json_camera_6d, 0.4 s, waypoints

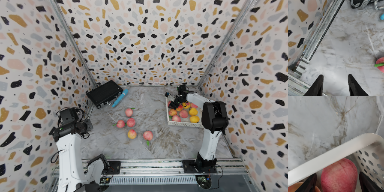R 248 76 909, -33 35 88, 53 -70 48, 71. L -369 197 629, -26 23 94, 86 -39 34, 40. Camera 790, 2 -64 -77
{"right": {"position": [0.248, 0.076, 0.909], "rotation": [-0.781, -0.623, -0.046, 0.530, -0.700, 0.478], "gripper": 0.071}, "left": {"position": [-0.369, 0.197, 0.629], "rotation": [-0.442, -0.891, 0.100, 0.858, -0.387, 0.337], "gripper": 0.040}}

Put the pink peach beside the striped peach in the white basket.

{"right": {"position": [0.264, 0.054, 0.835], "rotation": [-0.788, -0.613, -0.052, 0.508, -0.697, 0.507], "gripper": 0.071}, "left": {"position": [-0.369, 0.197, 0.629], "rotation": [-0.443, -0.891, 0.100, 0.858, -0.388, 0.337], "gripper": 0.040}}
